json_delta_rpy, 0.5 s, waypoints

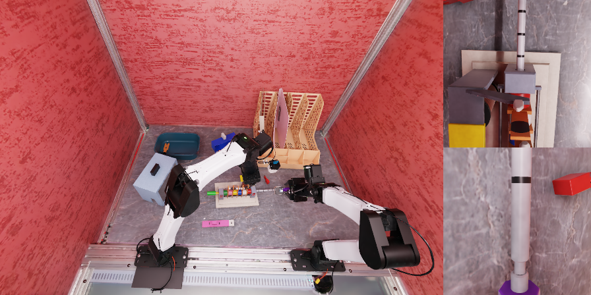R 290 -236 52, 45 29 -84, 87 7 49, 35. L 273 -47 172, 5 -23 -97, -99 -12 -3, 42. Camera -135 86 872, 63 0 -77, 2 -100 2

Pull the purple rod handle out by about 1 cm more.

{"right": {"position": {"x": -0.1, "y": 0.0, "z": 0.0}, "rotation": {"roll": 0.1, "pitch": -0.1, "yaw": 0.1}, "grip": 0.38}, "left": {"position": {"x": -2.6, "y": 2.5, "z": -16.6}, "rotation": {"roll": -0.2, "pitch": 2.6, "yaw": -1.3}}}
